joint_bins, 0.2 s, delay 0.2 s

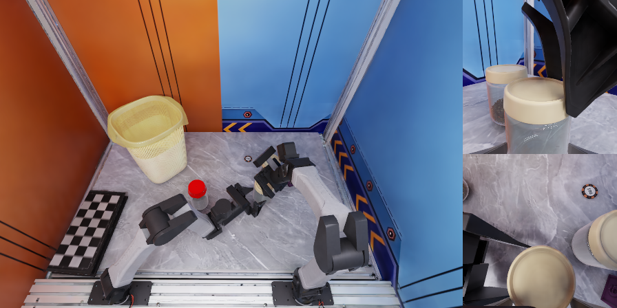R joints 9 90 71 -45 -18 -35, 339 -224 109, 37 37 -85, 73 -68 2, 69. L joints -55 137 66 75 -4 0, 345 -178 43, 62 -78 6, -79 -62 0, 71. Camera -126 -67 881, 64 0 -77, 0 -100 0

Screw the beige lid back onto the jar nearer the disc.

133 126 125 132 139 147 205 128 128 128 128 128 128 209
